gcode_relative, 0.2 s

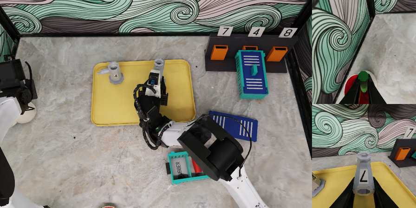R 494 -6 76, 98 -16 -11, -16 -99 1, 36. L 436 466 108, 50 49 -71, 40 -86 -31, 18. Camera 3 2 901, 43 -1 -90, 0 -100 0

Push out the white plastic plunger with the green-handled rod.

T1 G91 G1 X-13.8 Y15.9 Z9.7 A-1.8 B0.0 C4.4 S0.0
T2 G91 G1 X8.8 Y0.0 Z12.8 A0.0 B0.7 C0.0 S0.0
